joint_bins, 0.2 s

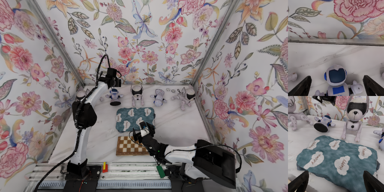R joints 63 83 21 41 36 12, 244 -35 116, 87 41 -29, 43 -90 1, 96. L joints -13 141 135 -42 -20 -10, 625 210 158, 70 18 -69, 13 -98 -13, 90. Camera -52 -59 796, 64 0 -77, 0 -100 0

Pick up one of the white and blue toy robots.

128 128 128 128 128 128 255 128 134 138 123 129 129 239
